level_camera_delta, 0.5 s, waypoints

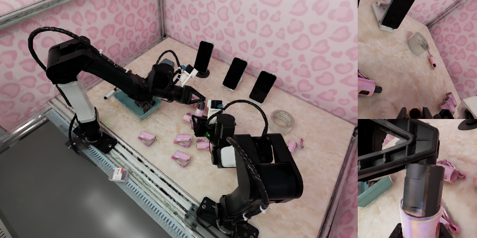R 79 645 467, -42 31 85, 87 42 28, 30. L 90 586 518, 96 29 0, 23 -73 -64, 13. Camera 733, 0 81 58, 100 0 0

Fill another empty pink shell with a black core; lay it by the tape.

R500497501500500501470 L496506486540509505487
